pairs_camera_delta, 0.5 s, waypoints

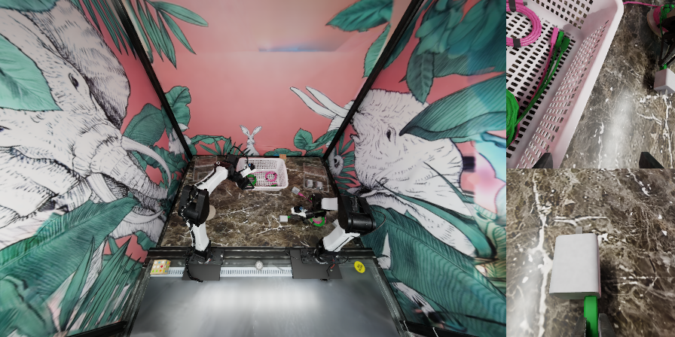R 234 299 880, -84 33 42, -1 -79 61, 8. L -17 96 872, 70 43 57, 37 47 -80, 62. Camera 900, 2 -63 -77

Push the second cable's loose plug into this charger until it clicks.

R: position x=+1 y=+7 z=+4 rotation rx=-1.3 ry=+0.8 rz=-1.2 grip=-8 | L: position x=-8 y=+5 z=+1 rotation rx=-1.6 ry=-2.4 rz=+0.3 grip=+1
